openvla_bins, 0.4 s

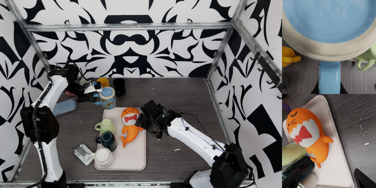R 27 168 825, -27 29 92, 87 48 11, 93. L -264 31 918, 52 46 71, 13 79 -61, 18. Camera 897, 0 -62 -78

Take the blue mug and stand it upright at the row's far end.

150 91 118 132 112 166 254 156 118 112 106 134 78 0
